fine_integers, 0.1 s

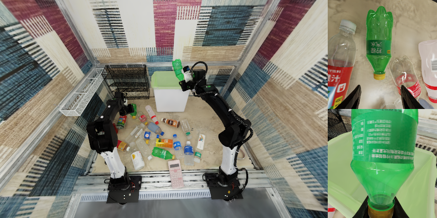R 566 -86 336, 83 39 -40, 44 -90 3, 29. L 479 334 113, 40 -11 -91, 20 -96 20, 57. Camera -44 56 795, 62 -1 -78, -3 -100 -1
56624,-8637,33626,-23850,-5792,-15747,2881,47887,33371,11296,29012,3625,5875,5710

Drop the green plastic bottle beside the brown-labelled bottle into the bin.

58277,-9326,35610,-23069,-5113,-16786,0,47885,33371,11293,29012,3625,5874,5578
